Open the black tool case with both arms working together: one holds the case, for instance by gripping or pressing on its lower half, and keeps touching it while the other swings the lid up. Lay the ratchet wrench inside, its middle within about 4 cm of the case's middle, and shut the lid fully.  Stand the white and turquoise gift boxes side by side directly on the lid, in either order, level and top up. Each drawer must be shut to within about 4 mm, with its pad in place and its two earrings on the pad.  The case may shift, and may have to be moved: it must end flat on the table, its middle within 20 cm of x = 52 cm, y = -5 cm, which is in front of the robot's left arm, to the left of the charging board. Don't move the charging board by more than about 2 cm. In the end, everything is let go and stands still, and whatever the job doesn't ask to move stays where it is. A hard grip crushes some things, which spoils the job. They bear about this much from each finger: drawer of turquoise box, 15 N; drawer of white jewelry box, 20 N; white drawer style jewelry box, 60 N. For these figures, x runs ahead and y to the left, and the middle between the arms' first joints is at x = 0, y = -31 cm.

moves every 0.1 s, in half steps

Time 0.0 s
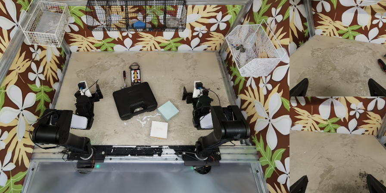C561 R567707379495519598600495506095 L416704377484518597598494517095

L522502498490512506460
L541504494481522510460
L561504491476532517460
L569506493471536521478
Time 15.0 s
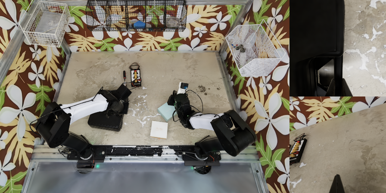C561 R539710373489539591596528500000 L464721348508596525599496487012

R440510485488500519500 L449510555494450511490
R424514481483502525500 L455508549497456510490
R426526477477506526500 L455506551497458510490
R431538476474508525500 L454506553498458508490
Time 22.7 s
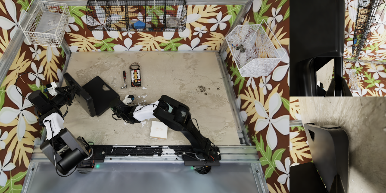C561 R446726360443557560538583458000 L408680364549516586512401512012

R545492465497500492500 L513506496502512492490
R549490462497500492500 L513506496502512492490
R549458462498502495500 L513506496502512492490
R538424470 L513506496501512494490
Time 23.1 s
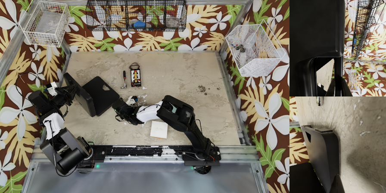C561 R452725358445559560540581457000 L408680364549516586512401512012

R536422469 L513506496499512493490
R538440488504496484540 L513506496499512493490
R542468506506488467540 L513506496499512493490
R545496530507482452536 L513506496499512493490
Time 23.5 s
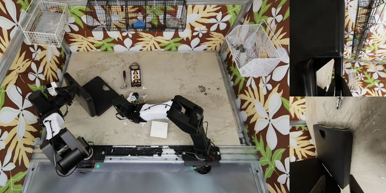C561 R455715357446559560544580460041 L408680364549516586512401512012

R542498549510478446511 L513506496499512493490
R538496561512474446506 L513506496499512493490
R534506556512472443500 L513506496501512494490
R531526548507468438500 L513506496499510493490
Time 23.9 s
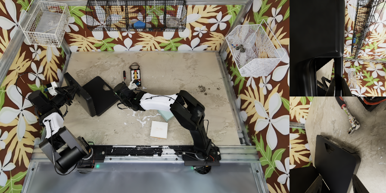C561 R459709371454564562562573471049 L408680364551515585511401511012

R532542543505468435500 L512506495498508495490
R531546536505468435500 L512506495498506495490
R527542530505468435500 L512506495498506495490
R525538531506468436500 L512506495498506495490
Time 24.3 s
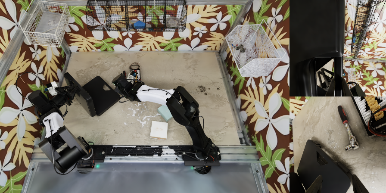C561 R460711381464571560581556483049 L408680364551515585511401510012

R525534533506470436500 L512506495498506495490
R528532537506472436500 L512506495498506495490
R530534538507472434500 L512506495498506495490
R533534537508476437500 L512506495497506496490
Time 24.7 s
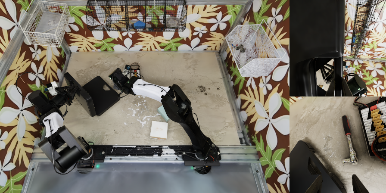C561 R460712388472574560592538496049 L408680364551514585511401510012

R534534531505478442500 L510506494497506496490
R532532521504482448500 L510506494497506496490
R528528508501486460500 L510506494497506496490
R525524504500488466500 L510506494497506496490
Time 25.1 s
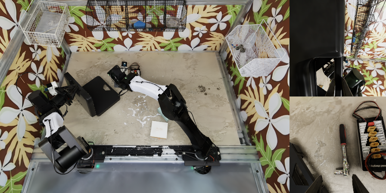C561 R462714395482576562598518507049 L408680364551514585511401510012

R522522505500490469500 L510506494497506496490
R518520509501492471500 L510506494497506496490
R520520510501494471500 L510506494497506496490
R520522508500494473500 L510506494497506496490
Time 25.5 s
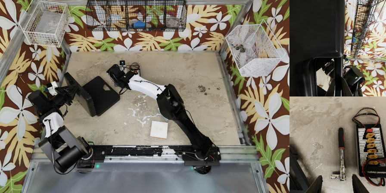C561 R462714398486576563599509511049 L408680364551514585511401510012

R519522507500492473500 L510506494497506496490
R519522503499494477500 L510506494497506496490
R517520498498496481500 L510506494497506496490
R517520493497498485500 L510506494497506496490
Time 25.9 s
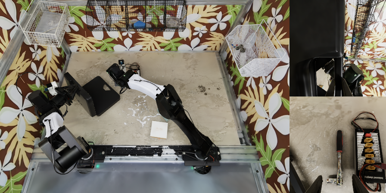C561 R463714399488576564599503514049 L408680364551514585511401510012

R514518489496500487500 L510506494497506496490
R514518491497500489500 L510506494497506496490
R514516491497502489500 L510506494497506496490
R514518491497502489500 L510506494497506496490
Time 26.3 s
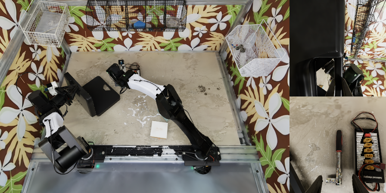C561 R463714399489576564599502515049 L408680364551514585511401510012

R514518491497502489500 L510506494497506496490
R511518492497502489500 L510506494497506496490
R511518492497500492500 L510506494497506496490
R512518490497500492500 L510506494497504496490
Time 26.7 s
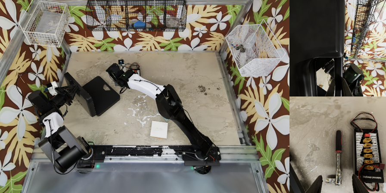C561 R463714400489576564599502515049 L408680364551514585511401510012

R512518490496500491500 L510506494497506496490
R512518490497500492500 L510506494497506496490
R512516490497500492500 L510506494497506496490
R512518490497502492500 L510506494497506496490
R512516490497502492500 L510506494497504496490
R512516490497502492500 L510506494497504496490
R512518490497502492500 L510506494497506496490
R512516490497502492500 L510506494497506496490
R512516490497502492500 L510506494497506496490
R512516490497502492500 L510506494497504496490
R512516490497502492500 L510506494497504496490
R514516491497502492500 L510506494497504496490
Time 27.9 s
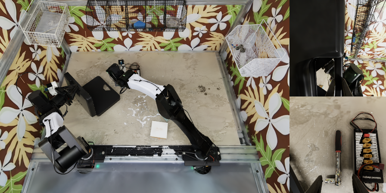C561 R463714400490576564599501514049 L408680364551514585511401510012

R513518493497502492500 L510506494497506496490
R513516493497500494500 L510506494497506496490
R511516492497500494500 L510506494497504496490
R509516491497500494500 L510506494497504496490
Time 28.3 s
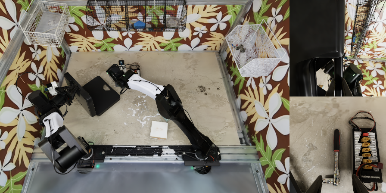C561 R464715399491577564599500514049 L408680364551514585511401510012

R506510492 L510506494497504496490
R507510495 L510506494497506496490
R507510495 L510506494497506496490
R501536503497500496494 L510506494497504496490
R495558509497500496494 L510506494497504496490
R495558509 L510506494497504496490
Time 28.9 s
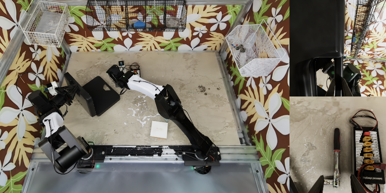C561 R464717400491577564599500514044 L408680364551514585511401510012

R493562510 L510506494497506496490
R491548513 L510506494497506496490
R488532514 L510506494497504496490
R490528515 L510506494497504496490
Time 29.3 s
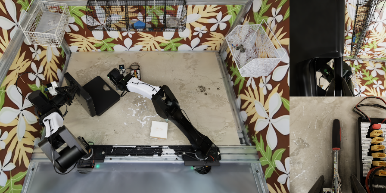C561 R463728401494578562599497514044 L408680364551514585511401510012

R490524515 L510506494497504496490
R490518515 L510506494497506496490
R489510512 L510506494497506496490
R491510509 L510506494497504496490
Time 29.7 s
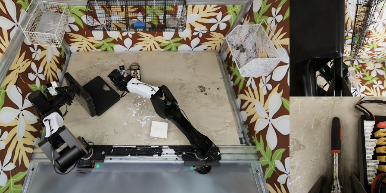C561 R463731402494578562599497513044 L408680364551514585511401510012

R489512508 L510506494497504496490
R491514509 L510506494497504496490
R491520509 L510506494497504496490
R494518508 L510506494497504496490
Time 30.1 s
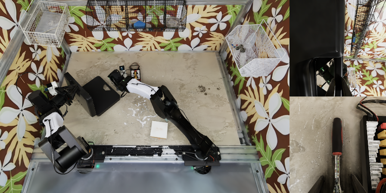C561 R463732403493577563599498513044 L408680364551514585511401510012

R495514506 L510506494497506496490
R496514503 L510506494497506496490
R496514498 L510506494497504496490
R496514498 L510506494497504496490
R496514498 L510506494497504496490
R496514498 L510506494497504496490
R496514498 L510506494497506496490
R496514498 L510506494497504496490
R496514498 L510506494497504496490
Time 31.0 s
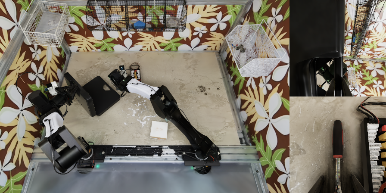C561 R462732404492576564599499513044 L408680364551514585511401510012

R497512496 L510506494497504496490
R500514496 L510506494497504496490
R500512496 L510506494497506496490
R500512496 L510506494497506496490
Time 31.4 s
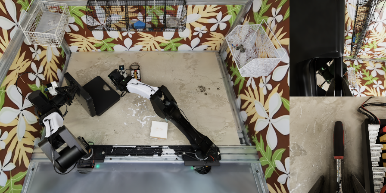C561 R462732404492576564599499514044 L408680364551514585511401510012

R501512494 L510506494497504496490
R501514494 L510506494497504496490
R503512495 L510506494497504496490
R503512495 L510506494497504496490
R501512494 L510506494497504496490
R501512494 L510506494497504496490
R503512495 L510506494497504496490
R501512494 L510506494497504496490
R503512495 L510506494497504496490
R503512495 L510506494497504496490
R504512493 L510506494497504496490
R502512492 L510506494497504496490
R504512493495500497495 L510506494497504496490
R504514493495500497495 L510506494497504496490
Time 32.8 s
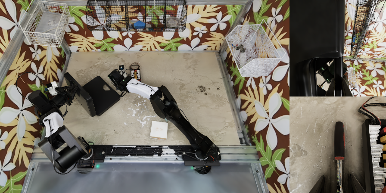C561 R461732405492576564599499514040 L408680364551514585511401510012

R504512493495500497490 L510506494497504496490
R505512491495500497490 L510506494497504496490
R505512491495500497490 L510506494497504496490
R505512491495500497490 L510506494497504496490
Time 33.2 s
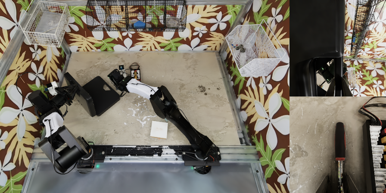C561 R461732405492576565599499514026 L408680364551514585511401510012

R505514491495500497490 L510506494497504496490
R505512491495500497490 L510506494497504496490
R507512490495500497490 L510506494497504496490
R507512490495500497491 L510506494497504496490
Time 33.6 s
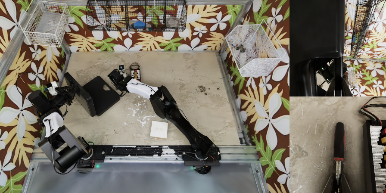C561 R461732405492576565599499514013 L408680364551514585511401510012

R507514490495500497493 L510506494497504496490
R507514490495500497494 L510506494497504496490
R507512490495500497495 L510506494497504496490
R507514490495500497495 L510506494497504496490
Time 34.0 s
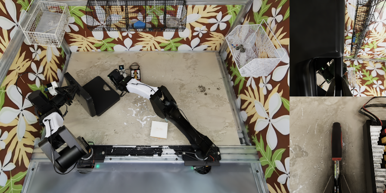C561 R461732405491576565599500514011 L408680364551514585511401510012

R508478488495500497505 L510506494497504496490
R510444485495500497500 L510506494497504496490
R512410481495500497500 L510506494497504496490
R509380482 L510506494497504496490
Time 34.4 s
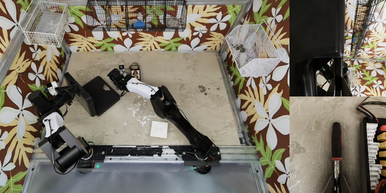C561 R463731403494579562599496514011 L408680364551514585511401510012

R500370470501492503500 L510506494497504496490
R490368459503482506500 L510506494497504496490
R482394434503468506500 L510506494497504496490
R465414415505456507500 L510506494497504496490
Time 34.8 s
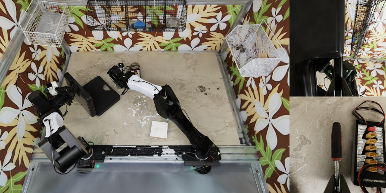C561 R465723397493581558597493522011 L408680364551514585511401510012

R460426434508464511500 L510506494497504496490
R446430438511460517500 L510506494497504496490
R444430439512458520500 L510506494497504496490
R459430449510466519500 L510506494497504496490
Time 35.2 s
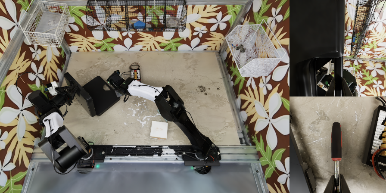C561 R462725385484583553591492540011 L408680364551514585511401510012

R448422444511462522500 L510506494497504496490
R440418437513458523500 L510506494497504496490
R450422445511464522500 L510506494497504496490
R448424439511462522500 L510506494497504496490
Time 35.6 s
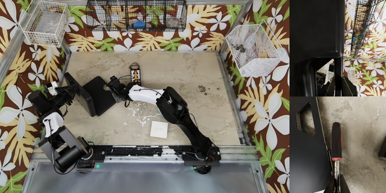C561 R457724376473583549583494556011 L408680364551514585511401510012

R451426443510462521500 L510506494497504496490
R455428443510464521500 L510506494497504496490
R456432450506470519500 L510506494497504496490
R455438447504470518500 L510506494497504496490
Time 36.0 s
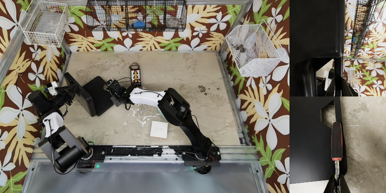C561 R454723370465582545575495567011 L408680364551514585511401510012

R460440455505474516500 L510506494497504496490
R470440462507478517500 L510506494497504496490
R475440467505482516500 L510506494497504496490
R476440467505482516500 L510506494497504496490
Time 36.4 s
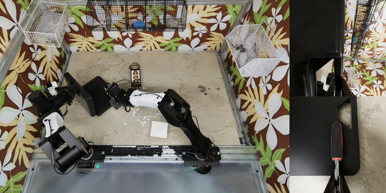C561 R452723366461582542569496572011 L408680364551514585511401510012

R475438469505484516500 L510506494497504496490
R476440467505484516500 L510506494497504496490
R476438467505484516500 L510506494497504496490
R476438472505486516500 L510506494497504496490
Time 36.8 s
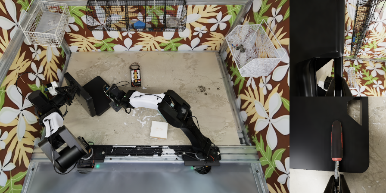C561 R451725362459583539564496577011 L408680364551514585511401510012

R476434481507490517500 L510506494497504496490
R477428488507492517500 L510506494497504496490
R479428493507494517500 L510506494497504496490
R479428493506496519500 L510506494497504496490
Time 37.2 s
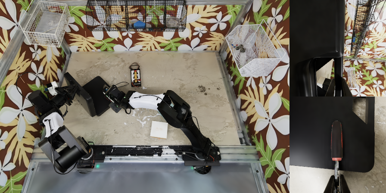C561 R451725361458583537562496578011 L408680364551514585511401510012

R480428494506496519500 L510506494497504496490
R480428494506496519500 L510506494497504496490
R480428494509496518500 L510506494497504496490
R480428494509496518500 L510506494497504496490
R482428495509498518500 L510506494497504496490
R482428495509498518500 L510506494497504496490
R482428495507498517500 L510506494497504496490
R482428495509498518500 L510506494497504496490
R482428495509498518500 L510506494497504496490
R482428495509498518500 L510506494497504496490
R482428495507498517500 L510506494497504496490
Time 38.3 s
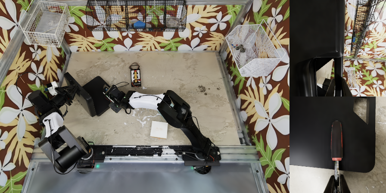C561 R450725361458583537562497578011 L408680364551514585511401510012

R482428495507498517500 L510506494497504496490
R481432497507498517500 L510506494497504496490
R483442498505498516500 L510506494497504496490
R486448497506498514500 L510506494497504496490
